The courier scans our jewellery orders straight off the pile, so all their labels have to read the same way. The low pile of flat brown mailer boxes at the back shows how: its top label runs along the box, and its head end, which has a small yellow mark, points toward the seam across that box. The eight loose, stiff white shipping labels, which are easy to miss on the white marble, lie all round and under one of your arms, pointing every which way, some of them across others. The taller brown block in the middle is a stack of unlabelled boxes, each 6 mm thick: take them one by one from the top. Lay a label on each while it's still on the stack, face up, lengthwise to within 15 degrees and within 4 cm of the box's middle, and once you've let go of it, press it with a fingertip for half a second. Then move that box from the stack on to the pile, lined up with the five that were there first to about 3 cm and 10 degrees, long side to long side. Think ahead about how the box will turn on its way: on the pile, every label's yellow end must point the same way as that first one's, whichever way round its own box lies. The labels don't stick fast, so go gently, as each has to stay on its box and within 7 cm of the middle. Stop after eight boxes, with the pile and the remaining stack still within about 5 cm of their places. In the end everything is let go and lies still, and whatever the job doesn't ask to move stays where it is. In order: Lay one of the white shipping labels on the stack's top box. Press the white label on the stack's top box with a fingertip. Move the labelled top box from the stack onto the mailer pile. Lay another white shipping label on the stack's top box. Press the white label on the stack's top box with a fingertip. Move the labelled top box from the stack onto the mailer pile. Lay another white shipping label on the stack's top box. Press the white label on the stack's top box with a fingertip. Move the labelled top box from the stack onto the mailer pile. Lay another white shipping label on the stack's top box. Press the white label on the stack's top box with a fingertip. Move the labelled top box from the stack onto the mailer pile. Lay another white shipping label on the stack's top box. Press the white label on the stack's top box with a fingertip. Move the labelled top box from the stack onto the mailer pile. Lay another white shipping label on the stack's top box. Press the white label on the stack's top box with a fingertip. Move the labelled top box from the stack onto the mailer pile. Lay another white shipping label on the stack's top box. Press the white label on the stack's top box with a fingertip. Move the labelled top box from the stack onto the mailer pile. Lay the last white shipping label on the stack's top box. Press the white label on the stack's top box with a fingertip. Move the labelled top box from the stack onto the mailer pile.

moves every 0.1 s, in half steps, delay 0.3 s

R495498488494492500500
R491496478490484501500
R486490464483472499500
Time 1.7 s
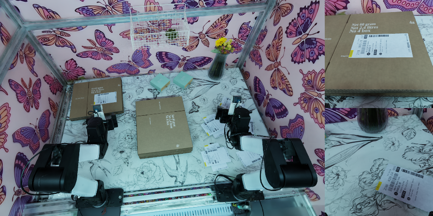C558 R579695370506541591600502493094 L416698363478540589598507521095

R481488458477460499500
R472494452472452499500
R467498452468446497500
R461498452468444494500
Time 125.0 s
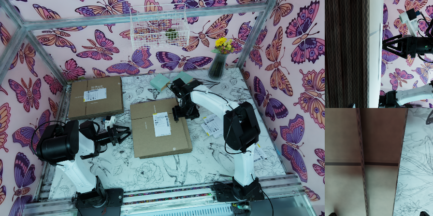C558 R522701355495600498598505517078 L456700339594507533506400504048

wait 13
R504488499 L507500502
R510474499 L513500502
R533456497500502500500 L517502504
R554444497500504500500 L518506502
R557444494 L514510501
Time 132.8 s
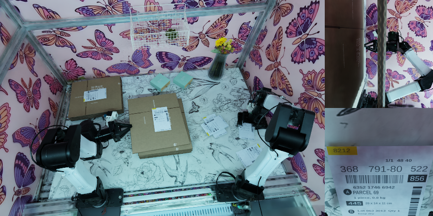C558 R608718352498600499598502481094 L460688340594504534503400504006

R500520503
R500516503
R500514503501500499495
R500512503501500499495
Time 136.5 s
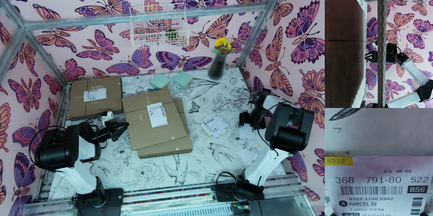C558 R608718352498600498598502481076 L454689344587505549502400505006

R430432510506498497500 L452494528503460500495
R422440507506498497500 L451496526501458501495
R416440506506498497500 L448496526501456501495
R416440506507500499500 L444494527504456502495
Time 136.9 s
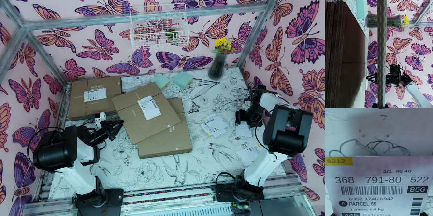C558 R599712352498600498599502485076 L448689348577505564502400506006

R418442505507500499500 L444488527506456503495
R416442506507500499500 L441486527506456503495
R415438508509500498500 L442488526506456503495
R418438508510502499500 L442488526506456503495
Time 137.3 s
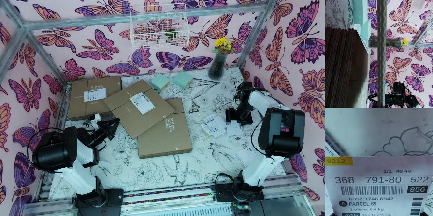C558 R583707352498600497600501491076 L441690353562507578501400508006

R416438506510502499500 L441488524504456502495
R418438505508502500500 L442486523506456503495
R419438506508502500500 L444484522507456502495
R416442506507500499500 L444484522507456502495
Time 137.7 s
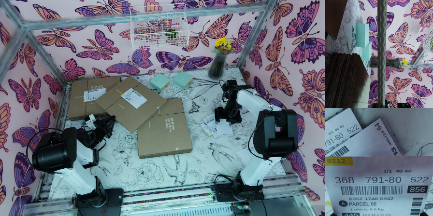C558 R570704352499600497600501494076 L435690357548508587500400509006

R415450502 L445482520507456502495
R414458501504500499500 L448484520507458502495
R415472499 L447482522507456502495
R417482498500502497500 L444480524508456503495
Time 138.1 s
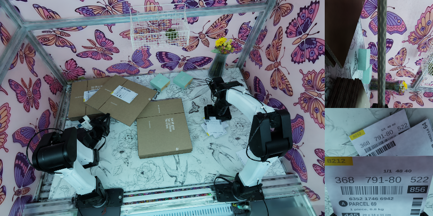C558 R554697353498600500600502498076 L426691361528509596499400510006

R418484499500500497500 L442480526508456503495
R416484501 L439482526507456505495
R415482502501500499500 L441488524504456502495
R415484502503500500500 L442494523503456500495
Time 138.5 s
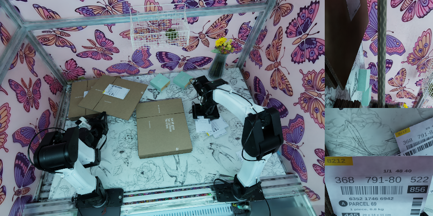C558 R542697353499600499600501501076 L420690364512509599499400509006

R414484501503500500500 L443502520500456500495
R412486499501500499500 L441508519497454500495
R412484499501500499500 L443510517497456500495
R412486499501498499500 L448514515497460500495
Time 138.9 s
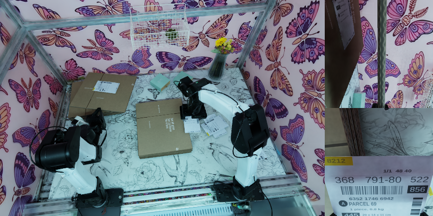C558 R527697353499600499600501505076 L413688368494507600499400507006

R415486496501498499500 L454520509494464500495
R417486495501498499500 L460522507494468500495
R415488494500498497500 L470524503494478500495
R417488492500498497500 L479528501494484500495
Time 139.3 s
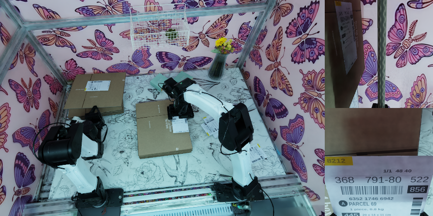C558 R510697354498600500600502509076 L406691371475509596498400509006

R432490491500498497500 L489528497494490500495
R448502488 L492526497494494500495
R457510488499498496500 L494522500496496498495
R473516492 L494518500
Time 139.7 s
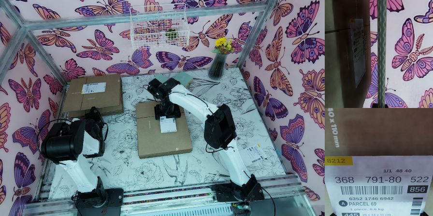C558 R496698354497600500599503512076 L404695371469514594497401513006

R486518494 L494514500499496499495
R497506494503502497519 L496508498500496500514
R499498499504502499519 L496504498500496500514
R496490501506502500511 L494504497500496500511
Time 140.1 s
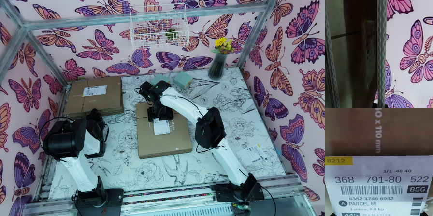C558 R492702353499600498599502514076 L404698372469516594497401515006

R497490500 L496504498
R497488500 L496504498
R497488500 L496502498
R497490500 L496502501487496498500
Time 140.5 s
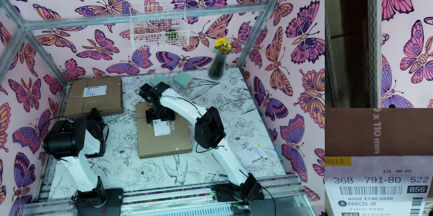C558 R492703353499600498599501513094 L404699372469516594496401516019

R497490500 L497500506472498496500
R499476501 L498502507459500494508
R500462500 L501506504451500491508
R500454503 L502534496440500490508
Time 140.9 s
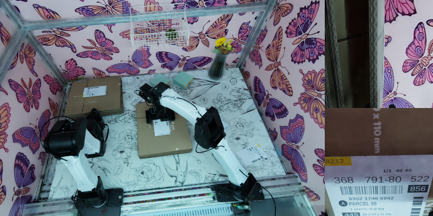C558 R492703353500600498599501512094 L403697373467521592495402520020

R501454504504500504500 L502558485430500488500
R502470496500500506500 L504566472427500488500
R501486486495500507500 L504562463428500487500
R496482484497500511500 L506554451445500491500
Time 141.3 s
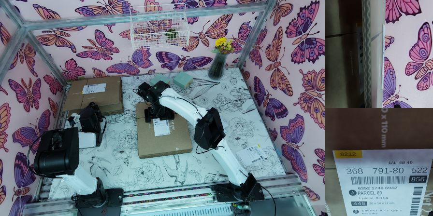C558 R490698353498600501599502513094 L402694376468536588493407535029

R488474487498500515500 L508544444462500494500
R482468492501500518500 L510536442475500496500
R483468496502500517500 L508524455485500498500
R486474497501500513500 L506518459489500497500
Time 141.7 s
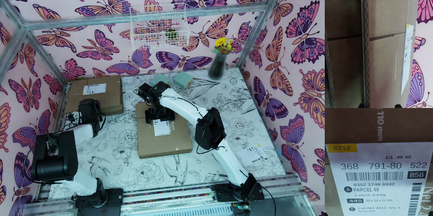C558 R492700351498600498599502512094 L403700373470558576489419557030

R490476498500500511500 L506516462490500498500
R492476500501500510500 L507512461490500498500
R493476498500500508500 L506512462492502500500
R494476500501500507500 L507512464493502498500
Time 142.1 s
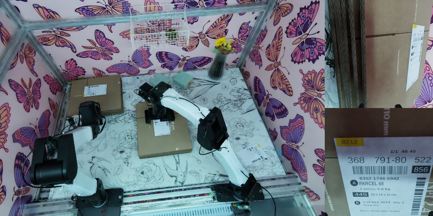C558 R491699350495600498599505512094 L403701369470560575488420559030

R494478500501500507500 L507512469492502500500
R496480501503500506500 L504510478493502498500
R499488501 L504506480493502498500
R500496503 L505508482493502498500
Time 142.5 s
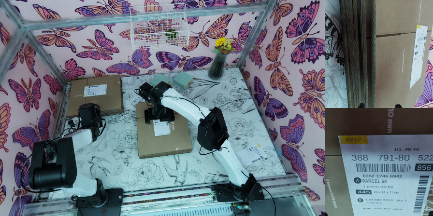C558 R490698350493600498599507512094 L404702367470560574488421560030

L505508482493502498500
R501506501 L504510483493500498500
R501506501 L503512486494500500500
R501506501 L503508492
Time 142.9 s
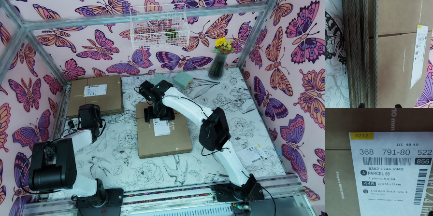C558 R490696350491600499599509512094 L404702366471561574488421560030

R501506501 L502504496
R501506501
R501506501 L500496503
R501506501 L500496503
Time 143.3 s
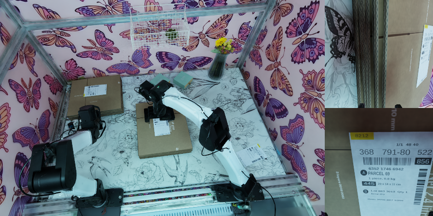C558 R490696350491600499599509512094 L404703364471563572488423562030

R500506500
R500506500
R500506500
R500506500 L499498501
R500506500
R500506500
R501506499
R501506499 L497496503
R501506499 L499498501
R501504499
R501504499
R501504499
R501504499
R501504499
R501504499
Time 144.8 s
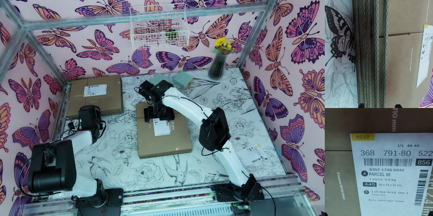C558 R489696350491600499599509512094 L404703364471562573488422562030

R501504499
R501504499499500499460
R501506499499500499460
R501504499499500499460
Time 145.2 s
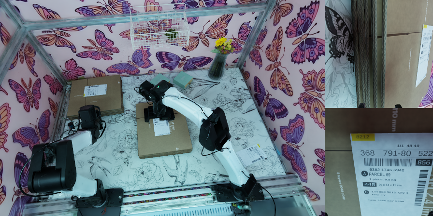C558 R490696350491600499599509512084 L404703364471562573488422561030

R500502500500500500477
R500500500500500500487
hold
hold
